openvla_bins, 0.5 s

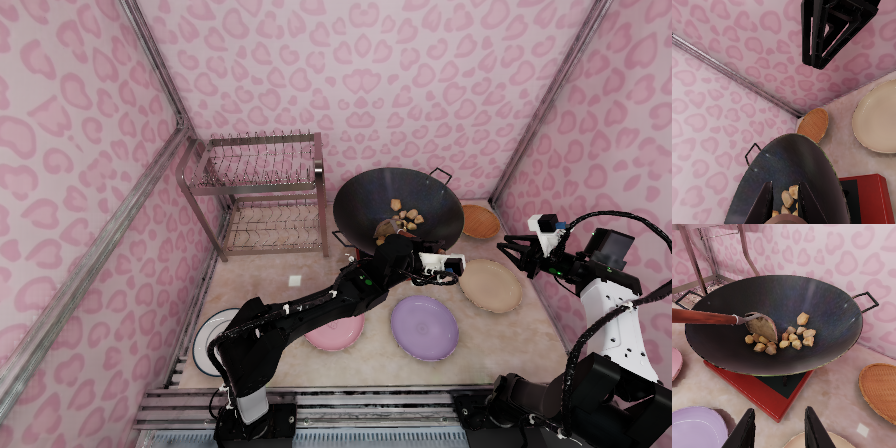R 431 49 710, -61 -35 71, 77 -49 42, 30. L 256 56 690, 84 -32 44, 25 94 22, 18. Camera 871, -3 -66 -75

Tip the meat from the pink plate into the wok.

128 128 128 128 128 128 84 121 71 108 154 137 126 0
